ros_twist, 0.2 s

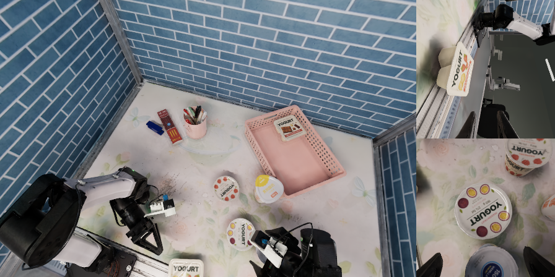R 187 -156 105, 17 55 -82, 96 -29 1, 92. L 90 127 119, -47 -86 -18, -9 -16 98, 26. Camera 153 -2 752, 45 15 -88, 32 -95 0

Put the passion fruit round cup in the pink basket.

right_twist: {linear: {x: 0.036, y: 0.073, z: -0.113}, angular: {x: 0.05, y: -0.04, z: -0.05}}
right_gripper: {position: 0.092}
left_twist: {linear: {x: 0.000, y: 0.000, z: 0.000}, angular: {x: 0.00, y: 0.00, z: 0.00}}
left_gripper: {position: 0.026}
